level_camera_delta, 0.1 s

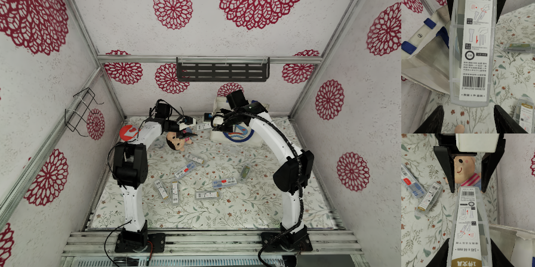R 69 628 574, -57 74 36, 0 -44 90, 40. L -29 691 605, 89 40 21, 3 40 -92, 58. Camera 886, 0 77 64, 100 0 0

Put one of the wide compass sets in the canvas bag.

R513477496502501499460 L464474486503499498500
